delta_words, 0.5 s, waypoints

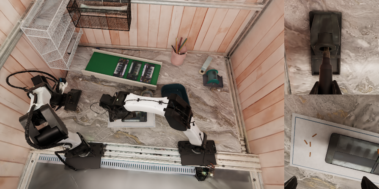R -106 869 316, -8 99 11, 97 5 22, 92. L -439 855 401, 5 96 27, 99 -2 -12, 19. Camera 942, 0 89 46, 100 0 0

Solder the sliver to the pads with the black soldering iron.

R right 155 up 60 away 42 tipaway 22 ccw 20 tipleft 13 open 1 L up 64 near 75 tipnear 2 ccw 2 tipright 1 close 19
